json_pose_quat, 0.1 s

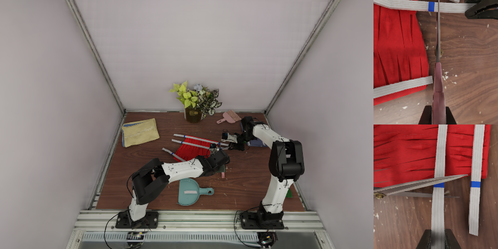R 386 -208 69, 4 44 -90, 99 -17 -4, 12. L 258 -118 91, 42 -44 -80, -13 -89 43, 9. Camera -98 64 895, 63 0 -78, 0 -100 0
{"right": {"position": [0.386, -0.208, 0.069], "rotation": [0.160, -0.746, -0.626, -0.162], "gripper": 0.012}, "left": {"position": [0.258, -0.118, 0.091], "rotation": [0.230, 0.947, -0.013, 0.222], "gripper": 0.009}}

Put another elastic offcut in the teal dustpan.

{"right": {"rotation": [0.160, -0.747, -0.625, -0.161], "gripper": 0.007}, "left": {"position": [0.262, -0.116, 0.087], "rotation": [0.220, 0.948, -0.009, 0.231], "gripper": 0.000}}
